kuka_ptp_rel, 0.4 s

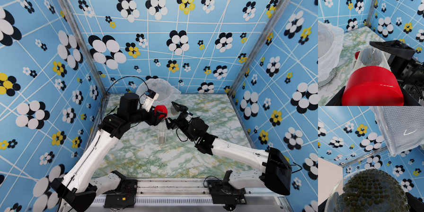R joints 53 77 50 31 16 115, 306 22 330, 80 60 5, -23 38 -90, 92. L joints -30 67 80 -41 25 -6, 265 74 369, 49 -76 -43, -72 -63 29, 69. Camera -118 77 881, 64 0 -77, 0 -100 0

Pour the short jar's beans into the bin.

R: PTP_REL {A1 -0.17, A2 0.03, A3 0.12, A4 0.31, A5 -0.12, A6 0.10}
R: GRIP(25.4)
L: PTP_REL {A1 0.00, A2 0.01, A3 0.01, A4 -0.48, A5 -0.10, A6 0.00}
L: GRIP(27.9)
